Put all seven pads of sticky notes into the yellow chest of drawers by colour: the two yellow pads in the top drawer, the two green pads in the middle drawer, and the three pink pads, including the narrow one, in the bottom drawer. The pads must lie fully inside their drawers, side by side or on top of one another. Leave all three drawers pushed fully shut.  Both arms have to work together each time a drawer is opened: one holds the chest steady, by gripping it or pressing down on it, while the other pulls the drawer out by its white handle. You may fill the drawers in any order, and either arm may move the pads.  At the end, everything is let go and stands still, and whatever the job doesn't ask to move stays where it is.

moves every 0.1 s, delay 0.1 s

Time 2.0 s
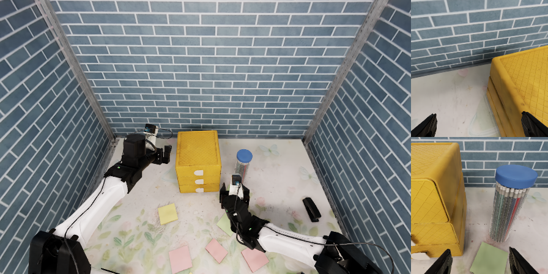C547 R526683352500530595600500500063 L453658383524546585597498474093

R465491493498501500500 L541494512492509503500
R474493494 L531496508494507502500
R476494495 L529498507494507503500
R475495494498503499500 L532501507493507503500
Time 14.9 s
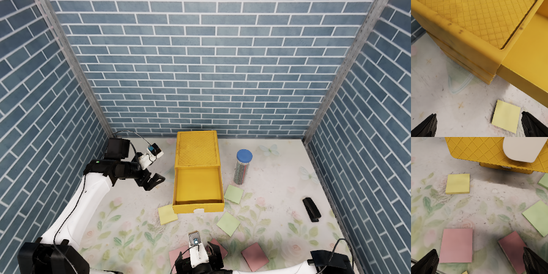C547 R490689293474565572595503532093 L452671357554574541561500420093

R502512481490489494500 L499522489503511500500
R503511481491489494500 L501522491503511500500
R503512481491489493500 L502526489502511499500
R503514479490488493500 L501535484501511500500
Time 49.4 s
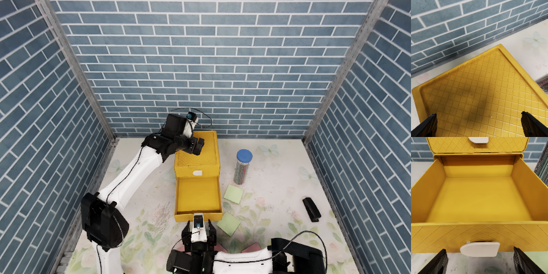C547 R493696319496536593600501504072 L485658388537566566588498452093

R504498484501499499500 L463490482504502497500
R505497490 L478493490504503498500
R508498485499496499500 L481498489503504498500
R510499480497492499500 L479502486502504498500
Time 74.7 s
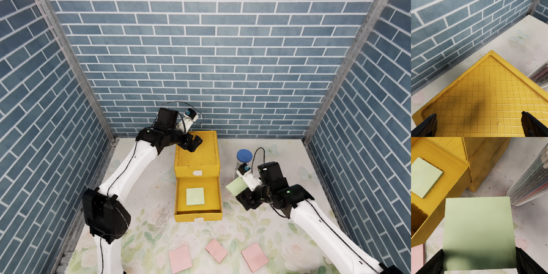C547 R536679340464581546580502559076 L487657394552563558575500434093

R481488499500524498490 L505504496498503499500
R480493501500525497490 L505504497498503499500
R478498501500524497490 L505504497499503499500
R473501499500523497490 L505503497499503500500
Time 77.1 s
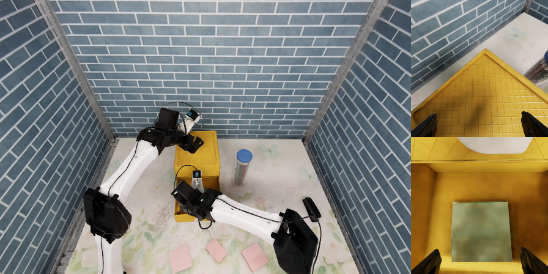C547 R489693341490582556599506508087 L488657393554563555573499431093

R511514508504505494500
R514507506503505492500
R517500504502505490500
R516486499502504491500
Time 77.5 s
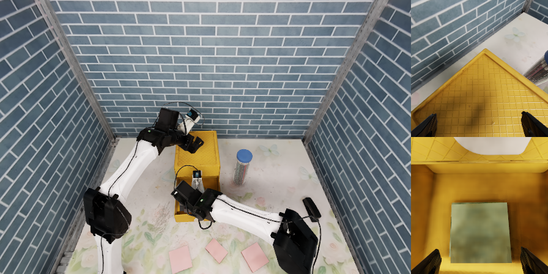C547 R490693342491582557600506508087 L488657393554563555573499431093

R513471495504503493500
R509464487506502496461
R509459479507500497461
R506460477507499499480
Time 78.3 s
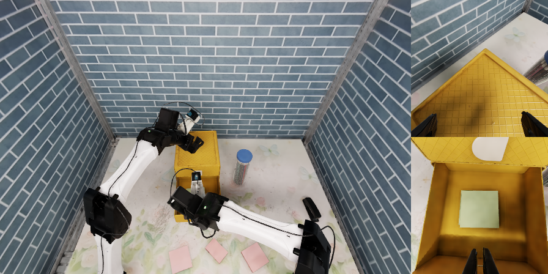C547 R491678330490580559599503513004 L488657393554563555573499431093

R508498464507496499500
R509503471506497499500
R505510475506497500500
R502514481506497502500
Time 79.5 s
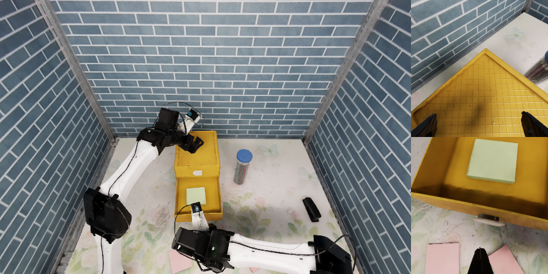C547 R492691310482579559596502527000 L488657393554563556573499431093

R501503502505499500500
R502505502504499499500
R503505502504499499500
R502503502504499499500
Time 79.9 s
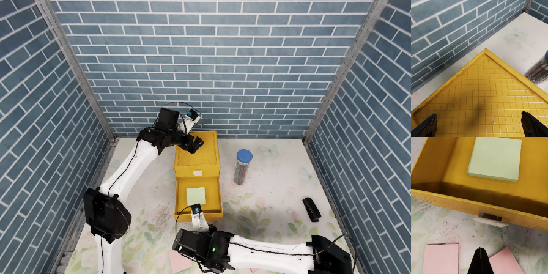C547 R492693310481578559596503528000 L488657393554563556573499431093

R502502502504499499500
R502500502504500499500
R502499502503500499500
R503499502503500498500
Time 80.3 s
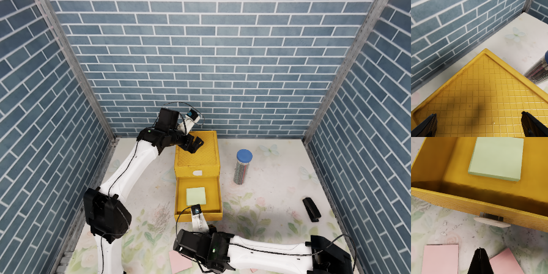C547 R492694311480578560596503529000 L488657393554563556573499431093

R503499502503500498500
R503499502503500498500
R503500501503500498500
R502499501
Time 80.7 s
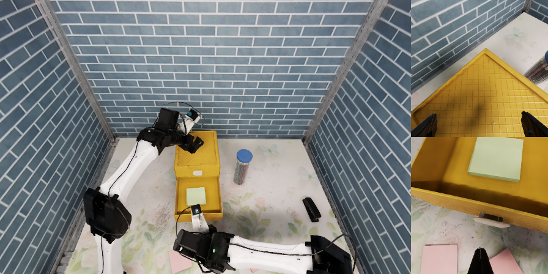C547 R492694311480577560596502529000 L488657393554563556573499431093

hold
hold
hold
hold
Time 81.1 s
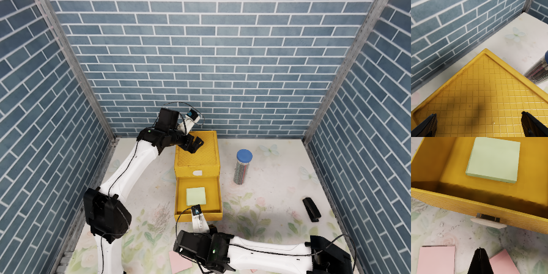C547 R493694311481577562596500529000 L488657393554563556573499431093

hold
R496496511504501502500
R492493522507502504500
R491492533511503506500
R491493540512504506500
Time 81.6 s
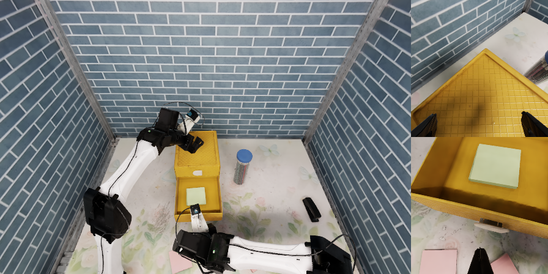C547 R491692313479574565596501529000 L488657393554563556573499431093

R493497547514506505500
R493499551515506505500
R494502544513505503500
R497503545513506503500
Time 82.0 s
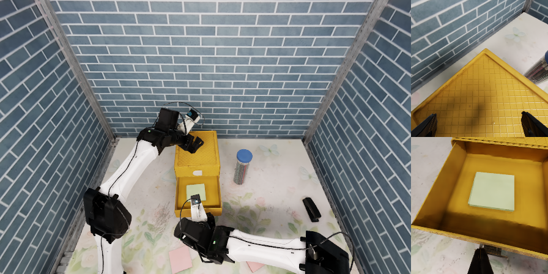C547 R490690325478563574597503525000 L488657393554563556573499431093

R499504547514506502500
R500504547513506502500
R501505549514507502500
R502506548513507501500
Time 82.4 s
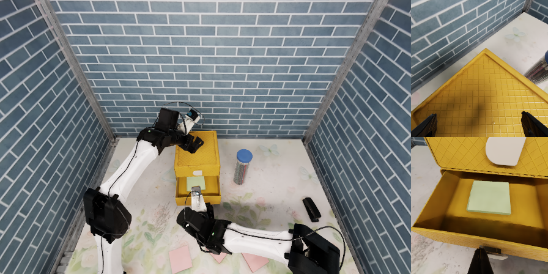C547 R489690337481552583598503521000 L488657393554563556573499431093

R502506545512506501500
R502506532508504501500
R501504527507504501500
R500503524507503501500
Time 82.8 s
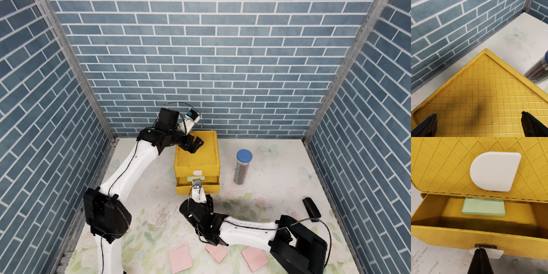C547 R490691348485544589599501516000 L488657393554563556573499431093

R500504525507503502500
R500504525506503502500
R500503522505503502500
R500503519504503502500
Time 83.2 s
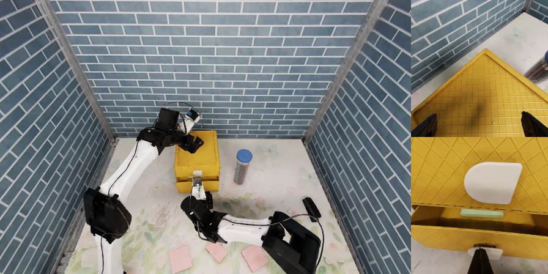C547 R490692353487538591599500515000 L488657393554563556573499431093

R500503518504502502500
R500502519503502502500
R500503519503502502500
R499503517502502502500
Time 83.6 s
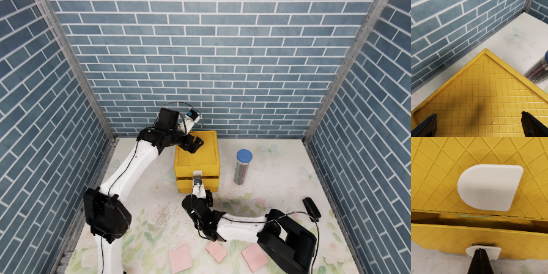C547 R490693356488536593599499513000 L488657393554563556573499431093

R498501514502502502500
R498500512
R498500510
R498500510
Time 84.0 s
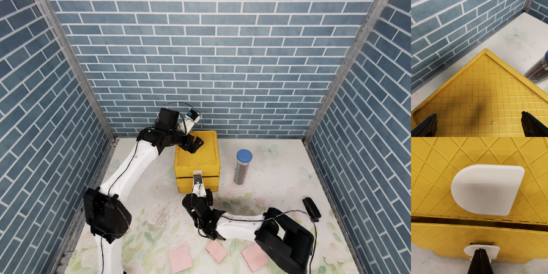C547 R491693357489535593599499512000 L488657393554563556573499431093

R498501510
R498501508
R499501505
R499501502
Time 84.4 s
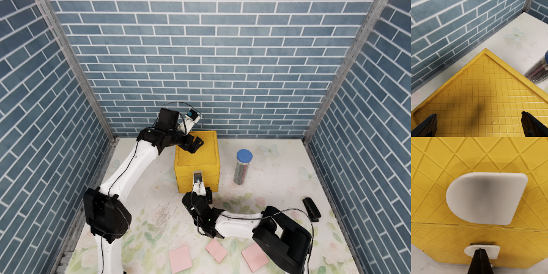C547 R490693359490534594599500511000 L488657393554563556573499431093

hold
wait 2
R501503490500501501500 L500507501
R503505480501503503500 L501513502501500499500
R502519475501504503540 L501518502
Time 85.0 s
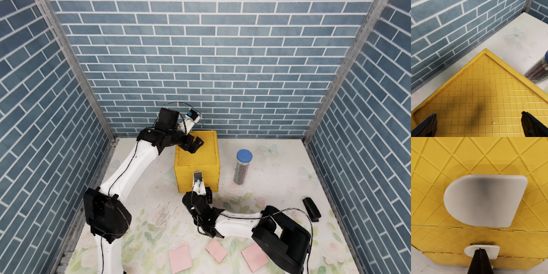C547 R491693360490533594599501510000 L488658393554564555573499431093

R503533473500505503540 L500517500
R501529479500504503540 L501502501503500498500
R502536486499505501523 L501496501504500498500
R503538491499505500516 L501494501504500498500
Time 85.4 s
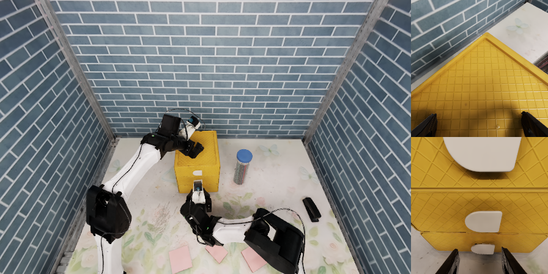C547 R490701354492533594600502507052 L488667393553566553573497431093

R502531493499504500500 L501496499503500498500
R500524498 L500499498503500498500
R498513504500501500500 L499502498
R497505513 L499506496
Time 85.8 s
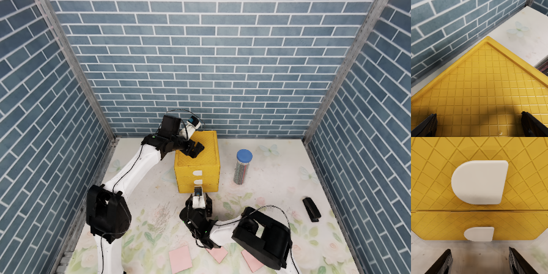C547 R491711354496535594600500505062 L489667394554564555573498431093

R496502520 L498510496
R499500521 L498515494
R500500518500500500500 L497519493497500502500
R499503508 L497519492496500502500
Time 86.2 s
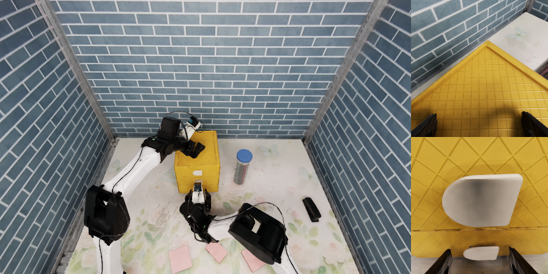C547 R491711361497533594600502502062 L489667395556560558573499431093

R497504501 L496519492495500503500
R498503500 L495519492495500503500
R499502500 L495519491494500504500
R499502500499499500464 L495519491494500504500
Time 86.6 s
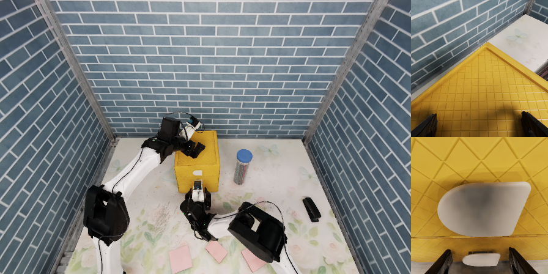C547 R490712362497534594600501503062 L490667395556559558572499431093

R499502500499499500464 L495519491494500504500
R500502499499500499481 L495519491494500504500
R499502499499499500490 L496518491494500504500
R499502499499499500490 L496517492494500503500
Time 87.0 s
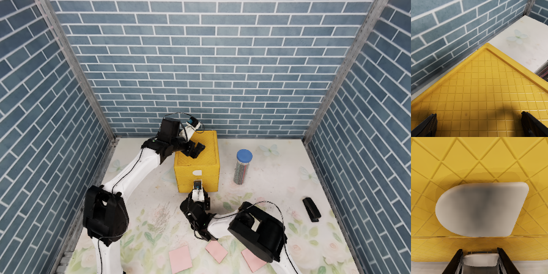C547 R490712362497534594600501503037 L490667395557558559572499431093

R499502499499499500490 L496517493494500503500
R502502487499500500490 L497517494494500503500
R504503476500502500490 L498517494494500503500
R505504461 L497517494494500503500
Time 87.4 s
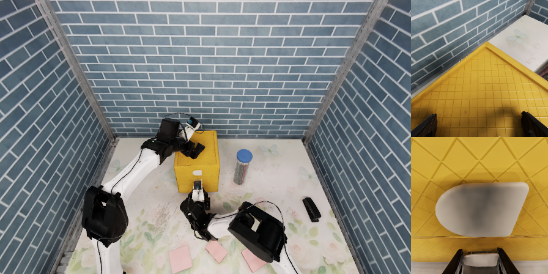C547 R490712362497534594600501503037 L489667394556558559572499431093

R509505450499502500490 L497516495494500503500
R509505454 L497516495494500503500
R509506454 L497516495494500503500
R508506452 L497516495494500503500
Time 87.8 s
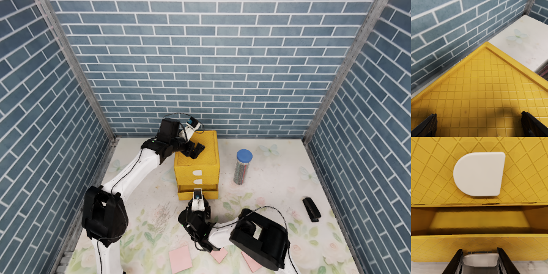C547 R491712351497533594600501503037 L489667394556558559572499431093

R508506456 L497516495495500503500
R509507453 L497516495495500503500
R510507452498501499490 L497516495495500503500
R510507456 L497516496495500503500
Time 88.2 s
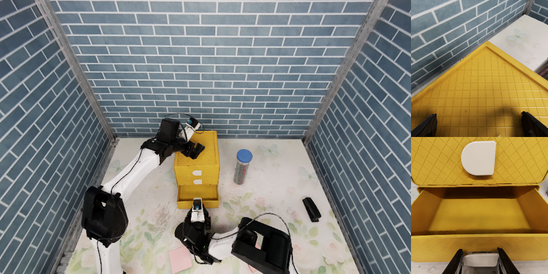C547 R491712340498533594600501502037 L489667394556558558572499431093

R510508454 L497516496495500503500
R510508452 L497516496495500503500
R509507455 L497516496495500503500
R508507461498499499490 L497516496495500503500
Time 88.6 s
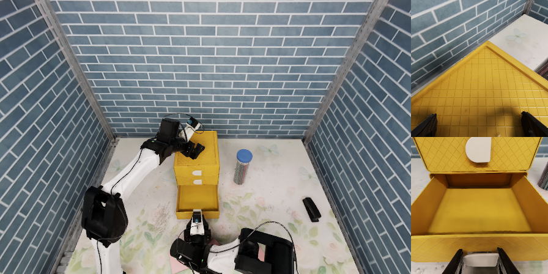C547 R491712328498532595600501502037 L489667394557558558572499431093

R507507474 L497516496495500503500
R507506483497499499490 L498516497495500503500
R506506489497499499490 L498516497495500503500
R505505490497498500490 L497516497495500503500
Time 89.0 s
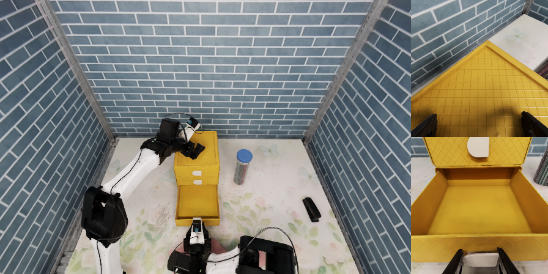C547 R491712323498532595600501502037 L489667394557559558572499431093

R505506491497498500490 L497505496494500503500
R505506491497498500490 L496495494493500504500
R505506492 L497495494494500504500
R505505495 L499487500
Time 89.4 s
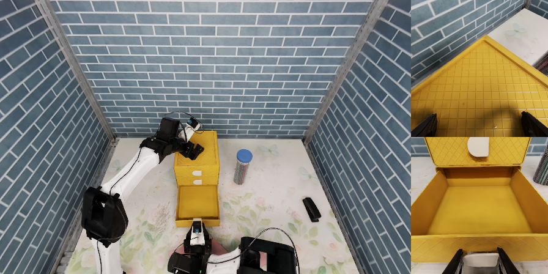C547 R491712321498532595600501502037 L488667391555564555572498431093

R503505497 L502481505
R503505499 L503475508503499497500
R502505500 L504472510505498496500
R502505501 L505469511507498495500
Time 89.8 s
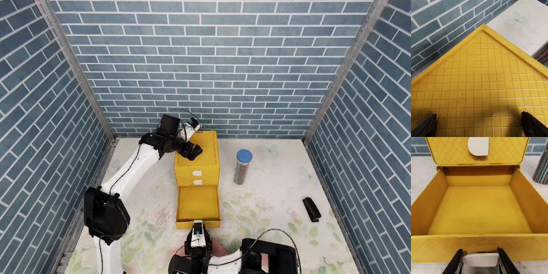C547 R492712320497532595600501503037 L486667389551570550572497430093

R501505500 L506466513508498494500
R500504499 L507463515509498493500
R500504499 L508460517511499492500
R500504499 L509457518512499492500
